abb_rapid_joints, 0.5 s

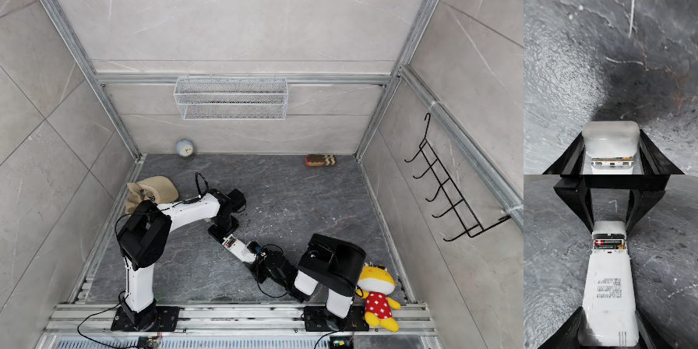R joints 57 102 10 62 5 5, 194 -26 15, 54 68 -49, 78 -63 -2, 53. L joints -40 115 80 -57 -2 -91, 277 78 28, -2 5 -100, 78 -62 -5, 53. Camera -127 -60 893, 64 -1 -77, 0 -100 1
T_ROB_R: MoveAbsJ [57.2,102.1,10.5,61.8,4.9,4.6], vmax, fine, tool0;
T_ROB_R: g_MoveTo 53.0;
T_ROB_L: MoveAbsJ [-39.7,114.8,79.7,-57.0,-1.9,-91.3], vmax, fine, tool0;
T_ROB_L: g_MoveTo 52.8;

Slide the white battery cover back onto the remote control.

T_ROB_R: MoveAbsJ [57.0,102.3,10.0,59.4,4.7,4.5], vmax, fine, tool0;
T_ROB_R: g_MoveTo 40.9;
T_ROB_L: MoveAbsJ [-40.2,115.8,80.7,-58.1,-1.9,-92.1], vmax, fine, tool0;
T_ROB_L: g_MoveTo 46.9;
